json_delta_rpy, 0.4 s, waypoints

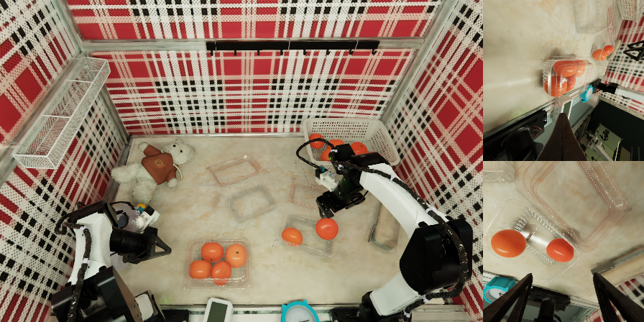R 292 -243 144, 5 2 -100, 43 -90 1, 87. L 158 267 154, 7 -69 -72, 8 -71 69, 0. Camera -120 55 890, 64 0 -77, -1 -100 0

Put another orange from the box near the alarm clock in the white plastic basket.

{"right": {"position": {"x": -22.8, "y": 2.2, "z": -17.7}, "rotation": {"roll": -1.2, "pitch": 3.1, "yaw": 2.2}, "grip": 0.93}, "left": {"position": {"x": -0.1, "y": 0.1, "z": 0.0}, "rotation": {"roll": 0.0, "pitch": 0.1, "yaw": -0.1}}}
